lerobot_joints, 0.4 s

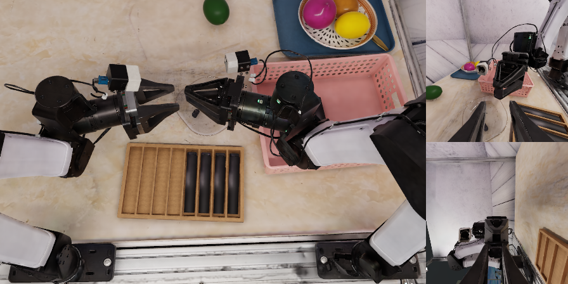R joints 37 105 37 67 -40 91, 292 43 177, 25 97 -1, -2 -1 -100, 19. L joints -13 95 23 72 63 -1, 285 88 176, 25 -97 -1, -97 -25 2, 33. Camera -5 16 710, 36 -2 -93, -1 -100 1
{"right_j1.pos": 36.6, "right_j2.pos": 105.1, "right_j3.pos": 36.9, "right_j4.pos": 67.1, "right_j5.pos": -40.1, "right_j6.pos": 90.6, "right_grip.pos": 20, "left_j1.pos": -12.8, "left_j2.pos": 94.7, "left_j3.pos": 22.6, "left_j4.pos": 71.7, "left_j5.pos": 62.7, "left_j6.pos": -1.3, "left_grip.pos": 34}

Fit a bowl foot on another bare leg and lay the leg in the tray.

{"right_j1.pos": 36.6, "right_j2.pos": 105.2, "right_j3.pos": 36.9, "right_j4.pos": 66.7, "right_j5.pos": -39.9, "right_j6.pos": 90.6, "right_grip.pos": 12, "left_j1.pos": -12.8, "left_j2.pos": 94.4, "left_j3.pos": 22.7, "left_j4.pos": 71.7, "left_j5.pos": 62.7, "left_j6.pos": -1.4, "left_grip.pos": 34}
